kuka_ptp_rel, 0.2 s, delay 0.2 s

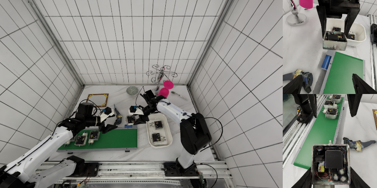R joints 28 102 76 -50 -52 -68, 261 -17 164, -23 77 -60, 97 26 -4, 59. L joints -17 64 43 -28 43 33, 237 110 188, 25 -79 -55, -94 -34 5, 82. Camera -54 -65 800, 65 0 -76, 0 -100 0

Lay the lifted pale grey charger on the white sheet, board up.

R: PTP_REL {A1 0.78, A2 -0.02, A3 -0.06, A4 0.93, A5 0.23, A6 1.14}
R: GRIP(44.8)
L: PTP_REL {A1 -0.17, A2 0.64, A3 0.45, A4 -0.02, A5 0.44, A6 0.79}
L: GRIP(81.9)
